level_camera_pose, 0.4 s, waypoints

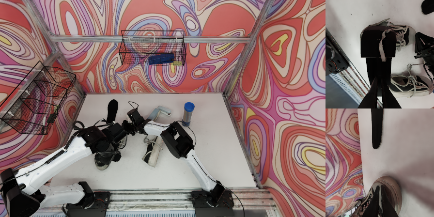R -272 831 494, -83 54 10, 55 83 6, 2. L -252 713 285, -12 98 18, 37 -13 92, 7. Camera 873, 0 78 63, 100 0 0
R432708373417554510555583506002 L437678321488598518537487592007

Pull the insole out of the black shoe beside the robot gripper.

R435714371421562506562579500003 L429681316480597512531494595000
